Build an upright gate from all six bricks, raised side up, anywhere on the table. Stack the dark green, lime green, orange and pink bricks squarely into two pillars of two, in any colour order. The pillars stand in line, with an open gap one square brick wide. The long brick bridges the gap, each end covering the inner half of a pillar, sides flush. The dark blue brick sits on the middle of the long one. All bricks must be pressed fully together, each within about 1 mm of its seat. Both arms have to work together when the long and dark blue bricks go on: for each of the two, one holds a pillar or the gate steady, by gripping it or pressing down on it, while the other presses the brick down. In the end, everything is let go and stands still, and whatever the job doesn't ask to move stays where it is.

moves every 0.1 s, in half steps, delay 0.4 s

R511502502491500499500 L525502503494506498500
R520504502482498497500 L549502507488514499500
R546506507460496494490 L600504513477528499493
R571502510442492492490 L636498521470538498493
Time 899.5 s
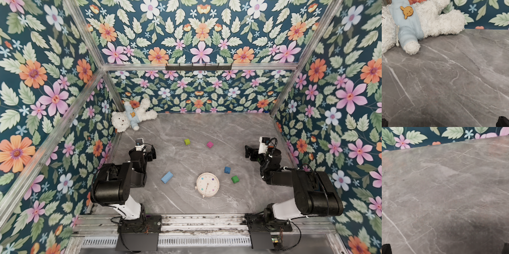C551 R593698376494540591599513501094 L431697378487531594599503512094

R586512506420488489485 L659502523461544500491
R588538488400484490490 L661518516452544503495
R580570468385480494487 L660532508445544509492
R577586449377480495491 L659542503443544512495
R564582435386482497489 L658552497440546517492
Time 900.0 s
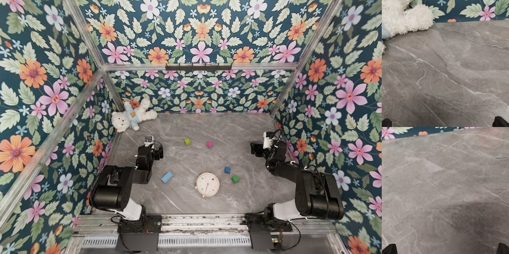C551 R604694381497553585599510497082 L448696381503539592600503495087

R559566432394484495493 L657554491440546520495
R537558428419488498495 L657546491442548523492
R521550434438492498500 L656542489446550529495
R503536436458494500500 L653542486448550532493
R500520454473496501500 L646542482450552534495
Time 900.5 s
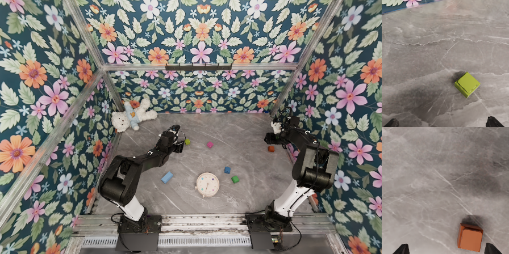C551 R624699388499590544600501500063 L483696388528560575593502463075

R499508470484496501500 L621548476455546534494
R500504478489498502500 L598550471457542534500
R500504483490498500500 L552558463464530531500
R501504484490500500500 L522560462470522526500
R502502487493500500500 L493550461476512520500
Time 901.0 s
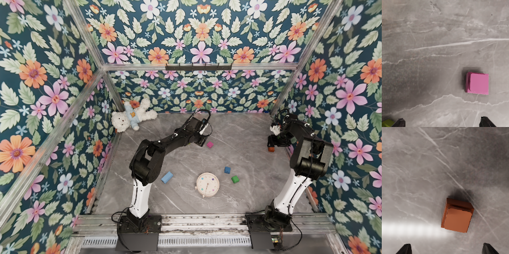C551 R628706382500598518600499504060 L520698394538579548576502436064

R503502492 L489532470484508513500
R501504496 L491516482490504508500
L496508488492504504500
L497508491493504503500
L497506491493502503500
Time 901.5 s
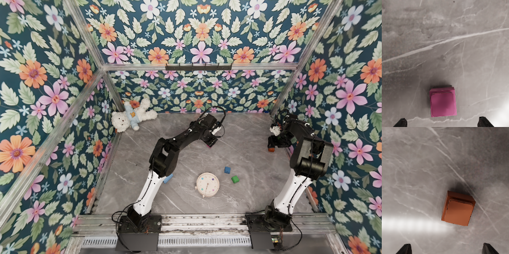C551 R628706380500599515600499505060 L532705392534589530565501424062

L498508492495502504500
L499508494
L498508496
L498504499
hold
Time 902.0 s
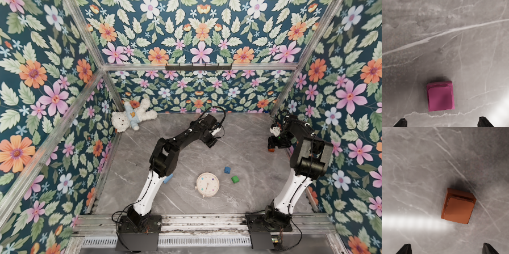C551 R628706380500599514600500505060 L531706391533590528564500424062

hold
hold
hold
R504506508502508501495 L505512513501492498500
R508512513502516501495 L510526524501486498500
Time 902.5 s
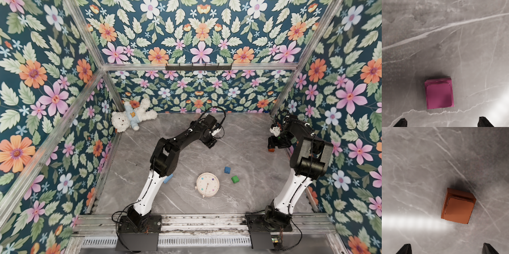C551 R628706380500599514600500505060 L531707390531591526564500423062

R512520521502528501491 L511546530501482498500
R516526526500538500493 L510560528501482498500
R517524524500538500493 L505556521503484499500
R514518522503534499500 L503546517504488498500
R508510513503524499500 L500526514506490499500
R504504508503516499500 L499516509506492499500
R504502505501508498500 L497514505502494501500
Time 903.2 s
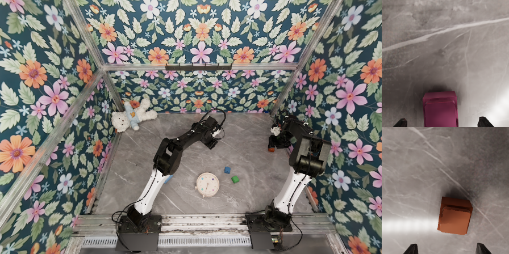C551 R629710382500599513600501494049 L532715393531592525567498426062

R502502504 L493514503502494501500
R502502504 L493514500501494503500
R502502504 L493512500501494503500
R502502504 L493510500
L496506499
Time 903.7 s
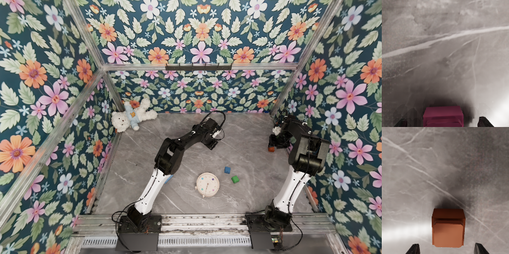C551 R631711384501599513599501483046 L533718394532591528569498427062

hold
hold
hold
hold
hold
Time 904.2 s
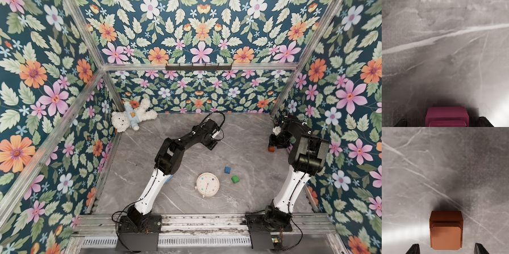C551 R631712384502599513598500481046 L533719395530591529570499429062

R497516501 L503498499500500500460
R496534502 L501498498500500500460
R496548502 L500496500500500500460
R493558495 L500498500500500500470
R491546492 L499488502500500500470
R491528492 L499482502500500500470
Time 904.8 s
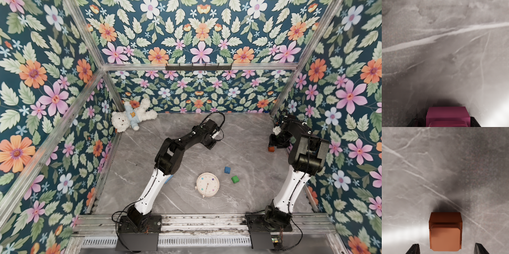C551 R631712385502599513598500481046 L532719395530591529571499429043

R492512494 L497462501
R492508494 L493444503500502500490
R490510490 L455424508501514498490
R491510489 L418410514502526497490
R491508489 L378412515502540497490
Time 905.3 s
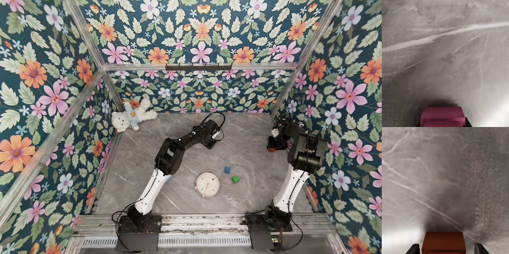C551 R632718386503599514598500481046 L532719394529591529571499429030

R493502495 L350414523503546495490
R496498499 L360430520506550495490
L382448506505552493490
L432472492502544494490
L466484489502534494490
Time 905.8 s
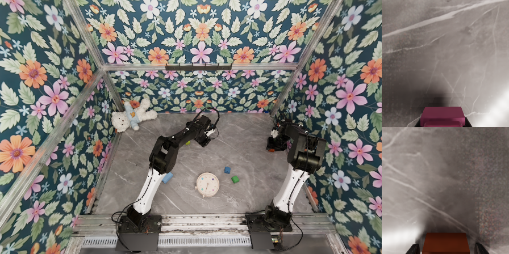C551 R631720385502599513598500481046 L520713395530592524564499423030

L492484487503524492490
L498486489503516492490
L500486493503512492490
L500482500504508491490
L499476504506506492490
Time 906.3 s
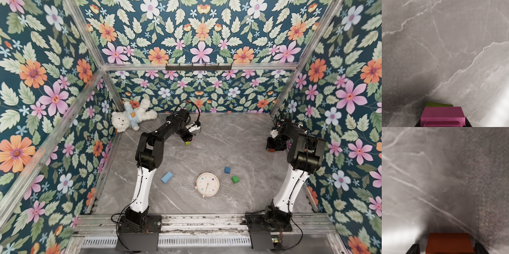C551 R631720385502599513598500481046 L499710400534592518549499413030

L499474504504506491490
L498472503504506491490
L498472503504504491490
L498472503503504492490
L499474502503504492490
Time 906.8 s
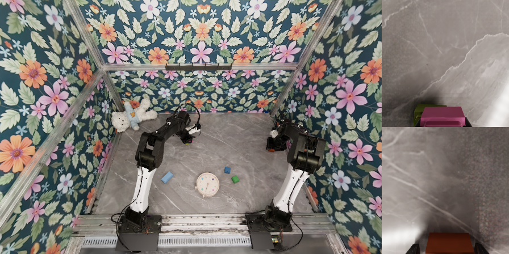C551 R631720385502599513598500481046 L499713398534593516545499411030

L499474502505504493490
L499474502503502495490
L502478501
L502486501
hold
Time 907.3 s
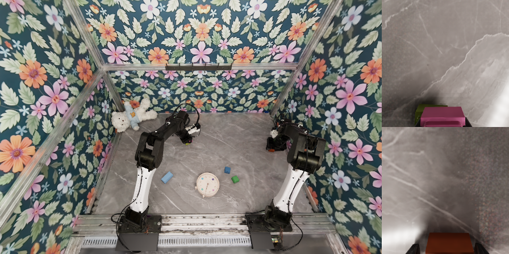C551 R631720385502599513598500481046 L498712398536592516544498410031

hold
hold
R502498501500502500460 L492502504500506500490
R502498501500502500460 L484504509500514500490
R502498501500500500470 L483508510500512500490
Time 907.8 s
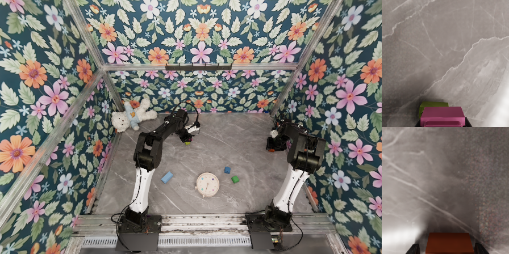C551 R631720385502599513598500481046 L498709398539591517543498410031

R502496501502500501470 L486514510500508500490
R502488501503500499470 L493530503496506502490
R502480501 L499538497496504502490
R497458498502502501490 L499538497494504501490
R490440493500504500490 L498538496493502503490
